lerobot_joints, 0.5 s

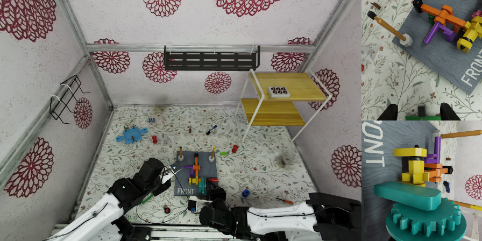R joints 82 86 31 -2 53 -33, 176 -39 82, 85 21 -49, 50 1 87, 42. L joints -39 50 33 -33 -5 25, 210 154 139, 56 -34 -75, -78 -52 -35, 43. Camera -74 76 833, 65 2 -76, 2 -100 -1
{"right_j1.pos": 81.5, "right_j2.pos": 86.4, "right_j3.pos": 31.0, "right_j4.pos": -1.7, "right_j5.pos": 52.8, "right_j6.pos": -32.5, "right_grip.pos": 45, "left_j1.pos": -39.3, "left_j2.pos": 49.9, "left_j3.pos": 32.9, "left_j4.pos": -33.0, "left_j5.pos": -5.2, "left_j6.pos": 25.3, "left_grip.pos": 47}

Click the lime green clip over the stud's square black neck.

{"right_j1.pos": 86.2, "right_j2.pos": 83.8, "right_j3.pos": 33.5, "right_j4.pos": -14.3, "right_j5.pos": 56.1, "right_j6.pos": -25.3, "right_grip.pos": 44, "left_j1.pos": -39.3, "left_j2.pos": 49.9, "left_j3.pos": 32.9, "left_j4.pos": -33.0, "left_j5.pos": -5.2, "left_j6.pos": 25.3, "left_grip.pos": 46}
